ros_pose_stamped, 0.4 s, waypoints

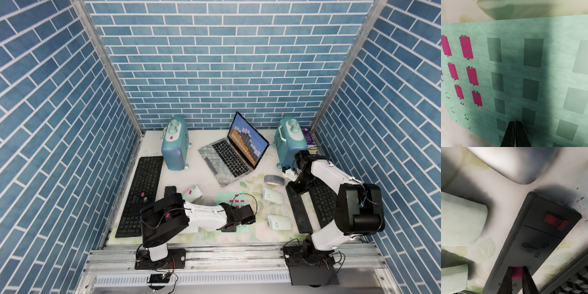R 253 -309 68, -5 0 -100, 41 -91 -2, 11. L 167 20 15, 43 -4 -90, -90 1 -43, 0. Camera -129 64 884, 64 -1 -77, -2 -100 0
right_pose: {position: {x: 0.2533, y: -0.3091, z: 0.0678}, orientation: {x: -0.977, y: -0.212, z: 0.025, w: 0.004}}
right_gripper: {position: 0.0107}
left_pose: {position: {x: 0.1671, y: 0.0198, z: 0.0148}, orientation: {x: -0.684, y: 0.695, z: -0.167, w: 0.142}}
left_gripper: {position: 0.0000}

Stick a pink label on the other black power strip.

right_pose: {position: {x: 0.2520, y: -0.3209, z: 0.0682}, orientation: {x: -0.987, y: -0.160, z: -0.001, w: -0.005}}
right_gripper: {position: 0.0000}
left_pose: {position: {x: 0.1624, y: 0.0213, z: 0.0079}, orientation: {x: -0.686, y: 0.698, z: -0.154, w: 0.133}}
